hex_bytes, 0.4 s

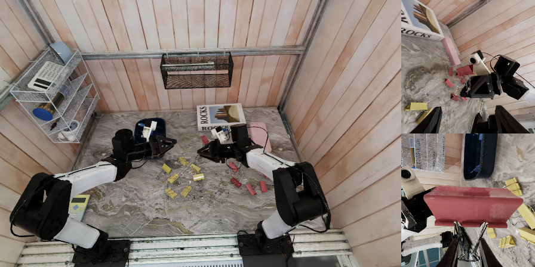R -8 689 461, -92 36 17, 38 92 11, 23. L -127 640 475, 91 15 39, 31 -87 -39, 62. Camera 857, -1 77 64, 100 2 0

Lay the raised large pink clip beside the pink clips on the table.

7B6A1263549B7CB945FC670E7E3742A4C71CA334CE
